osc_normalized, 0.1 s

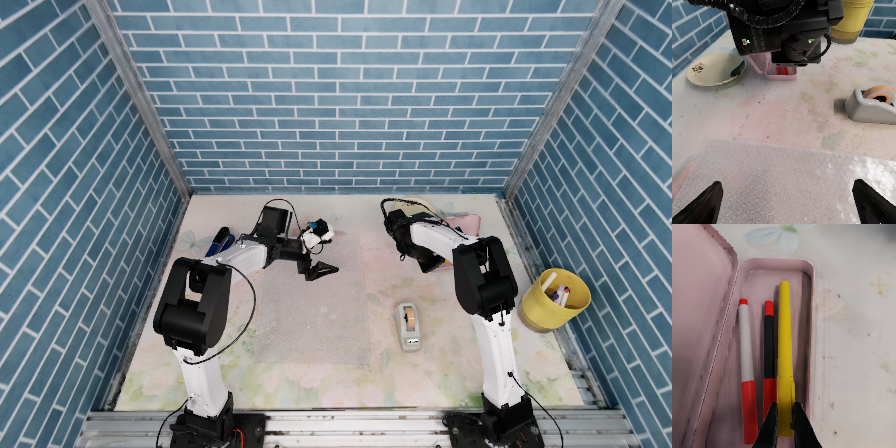R 437 -263 40, 21 -68 -70, -97 -25 -5, 11. L 393 59 127, 16 -89 -44, -98 -18 1, 93. Camera -131 50 887, 64 0 -77, 0 -100 0

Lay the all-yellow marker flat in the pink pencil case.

[0.000, 0.000, 0.000, 0.000, 0.000, 0.000, 0.87, 0.000, 0.000, 0.000, 0.000, 0.000, 0.000, -1.00]
